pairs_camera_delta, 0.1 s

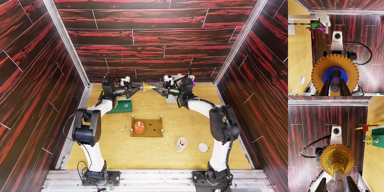R 69 -54 833, -97 -18 16, 1 63 78, 30. L -31 -53 838, 96 -21 17, 0 -64 -77, 11. Camera 885, -1 -63 -77

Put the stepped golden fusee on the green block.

R: position x=+2 y=+1 z=+1 rotation rx=-0.2 ry=-0.3 rz=-0.4 grip=+1 | L: position x=+0 y=-1 z=-3 rotation rx=+0.8 ry=+0.1 rz=-0.1 grip=-11
